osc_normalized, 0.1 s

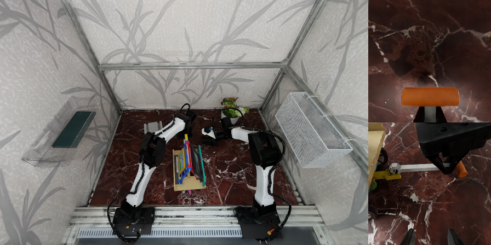R 410 -66 63, 5 86 -50, 100 -4 3, 34. L 446 58 42, 21 3 -98, 10 -99 0, 10. Camera -119 46 888, 64 1 -77, 0 -100 -1

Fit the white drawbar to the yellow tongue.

[0.000, 0.000, 0.000, 0.000, 0.000, 0.000, 0.25, -0.001, -0.001, -0.009, 0.000, 0.000, 0.000, 1.00]
